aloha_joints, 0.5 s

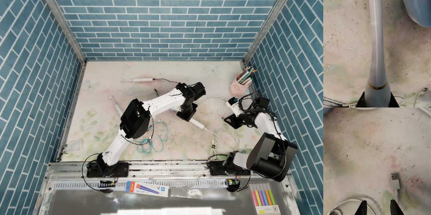R joints -26 72 38 -41 -31 -49, 245 -325 79, 41 37 -83, 50 -86 -14, 28. L joints -55 132 117 -66 10 -108, 251 -111 84, -5 -23 -97, 79 -61 10, 23. Camera -157 50 930, 49 -2 -87, -2 -100 1
[-0.960, 2.301, 2.047, -1.152, 0.170, -1.889, 0.25, -0.450, 1.262, 0.671, -0.724, -0.539, -0.863, 0.31]

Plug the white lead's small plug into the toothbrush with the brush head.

[-0.991, 2.398, 2.019, -1.044, 0.142, -1.962, 0.00, -0.605, 1.454, 0.735, -0.729, -0.640, -1.050, 0.32]
